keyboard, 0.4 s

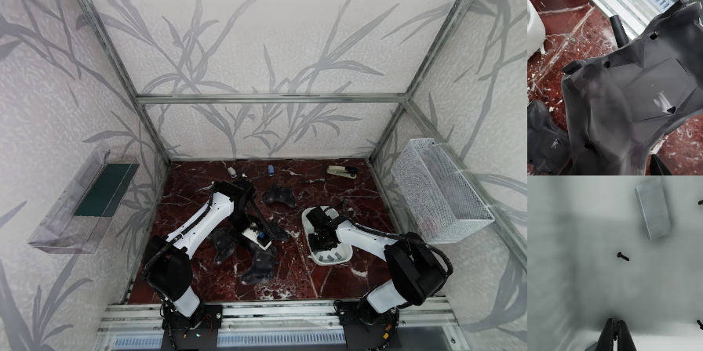R 230 895 329, -2 99 13, 99 0 15, 2. L -27 738 278, 41 85 -34, -66 2 -75, 52. Camera 912, 0 79 62, 100 0 0

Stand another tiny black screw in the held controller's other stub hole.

R> r2 x2 L> x41
